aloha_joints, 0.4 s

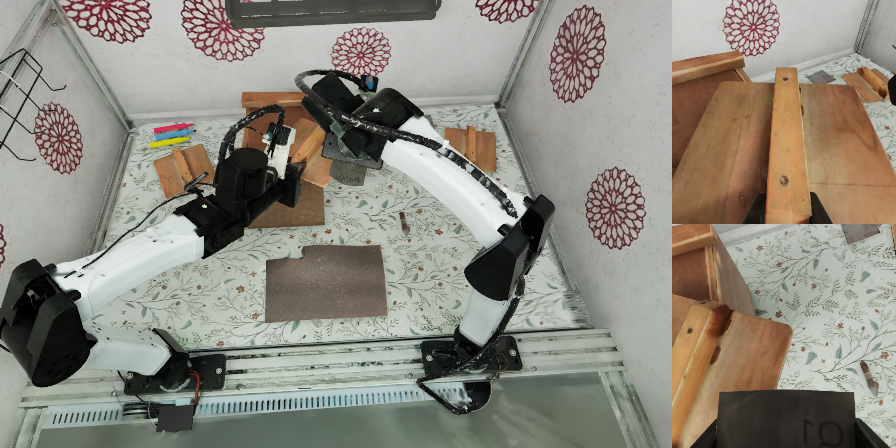R joints 43 100 111 -74 27 53, 339 -84 294, 64 -4 -77, -24 -96 -14, 63. L joints -43 78 54 2 -12 -5, 335 32 255, 80 -48 -35, -51 -86 0, 19. Camera -186 -29 861, 53 -2 -85, -6 -100 -2
[-0.754, 1.358, 0.950, 0.028, -0.213, -0.090, 0.21, 0.751, 1.742, 1.935, -1.288, 0.467, 0.932, 0.68]

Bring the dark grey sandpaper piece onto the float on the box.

[-0.754, 1.358, 0.950, 0.027, -0.213, -0.090, 0.00, 0.769, 1.908, 2.163, -1.443, 0.483, 1.008, 0.61]
